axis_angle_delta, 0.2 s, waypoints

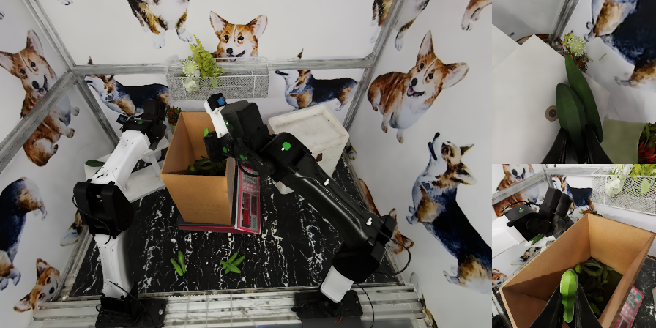R 327 35 435, 67 61 -42, 60 -78 -18, 14. L 553 301 253, 64 43 -64, 76 -43 48, 20. Camera -122 -47 854, 65 -2 -76, -4 -100 -1

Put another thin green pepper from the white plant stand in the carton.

right position: 0.1 3.1 0.7; rotation: 0.07 -0.56 0.83 5.4; gripper: 1.1
left position: -0.3 0.0 -0.4; rotation: 0.39 0.92 0.00 1.1; gripper: 1.5
